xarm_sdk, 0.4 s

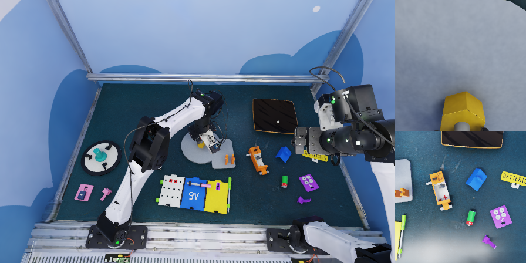R 201 -279 332, 49 0 -87, -1 -100 -1, 93. L 385 22 46, 2 0 -100, -52 86 -1, 26. Camera -123 27 847, 57 2 -82, 2 -100 0
right.set_servo_cartesian([201.2, -278.9, 332.4, -179.6, -29.6, -0.5])
right.set_gripper_position(846)
left.set_servo_cartesian([385.5, 22.1, 46.1, -179.6, 1.2, -148.8])
left.set_gripper_position(237)

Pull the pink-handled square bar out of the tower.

right.set_servo_cartesian([201.2, -279.0, 332.5, -179.6, -29.6, -0.5])
left.set_servo_cartesian([381.9, 22.4, 73.7, -175.7, 0.8, -136.2])
left.set_gripper_position(247)
